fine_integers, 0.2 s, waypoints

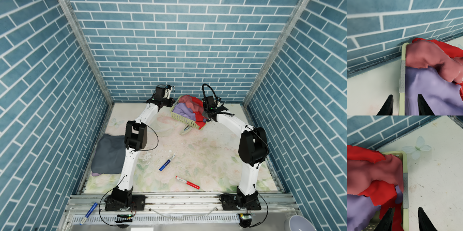R 506 -205 154, 63 -26 -73, -47 -88 -9, 34. L 633 65 150, 67 -48 -57, -45 -87 21, 35. Camera -125 69 895, 64 -2 -77, -1 -100 2
50590,-20517,15419,27394,-7430,11104,3407,63314,6464,15036,24365,-4501,11700,3459

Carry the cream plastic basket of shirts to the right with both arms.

50952,-20657,14594,27416,-7431,11121,3426,63627,6205,14366,24232,-4459,11880,3447
